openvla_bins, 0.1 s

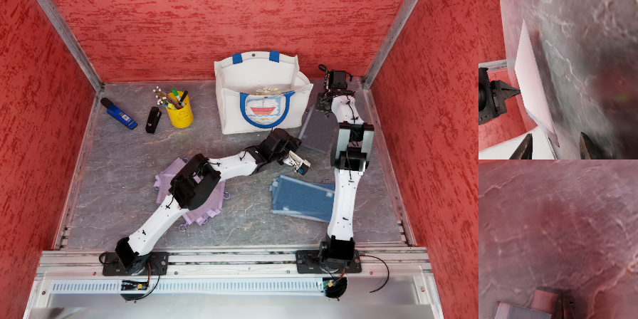R 358 -225 1209, 10 -9 99, 98 15 -9, 0. L 215 -53 1105, 69 -23 68, -41 66 63, 39. Camera 982, -1 -47 -88

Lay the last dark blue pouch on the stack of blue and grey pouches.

128 128 128 128 128 128 0 131 126 129 128 128 128 108
